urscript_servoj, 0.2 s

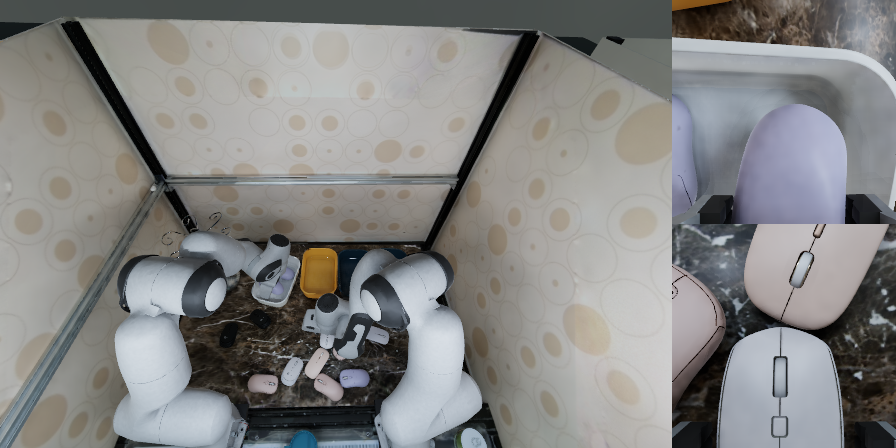R joints 17 24 12 -152 -49 173 -47, 291 -58 21, 0 0 -100, 18 98 0, 74. L joints -6 23 -10 -130 26 142 112, 482 177 87, -8 23 -97, -96 24 13, 57. Camera -91 -49 1128, 66 -4 -75, -3 -100 3
servoj([0.3007, 0.4247, 0.2165, -2.6468, -0.8535, 3.0179, -0.8238]) # right
rq_move(13) # right
servoj([-0.1133, 0.4032, -0.1777, -2.2693, 0.4468, 2.4705, 1.9524]) # left
rq_move(68) # left

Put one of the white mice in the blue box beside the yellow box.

rq_move(15) # right
servoj([-0.1141, 0.4037, -0.1766, -2.2789, 0.4492, 2.4743, 1.9501]) # left
rq_move(201) # left
